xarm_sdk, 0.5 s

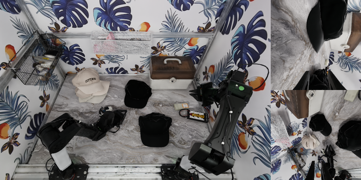R 301 -342 341, 61 45 -65, -67 -15 -73, 12. L 337 11 66, 72 -57 -39, 30 -25 92, 35. Camera -118 -62 884, 63 0 -78, 0 -100 0
right.set_servo_cartesian([300.9, -341.9, 340.5, -131.7, 12.0, -63.8])
right.set_gripper_position(109)
left.set_servo_cartesian([336.7, 11.2, 66.4, 113.2, -0.5, 51.7])
left.set_gripper_position(323)

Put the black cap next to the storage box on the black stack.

right.set_servo_cartesian([300.9, -341.7, 340.7, -131.7, 12.0, -63.8])
right.set_gripper_position(98)
left.set_servo_cartesian([359.2, -0.9, 49.6, 113.9, -1.3, 45.6])
left.set_gripper_position(324)
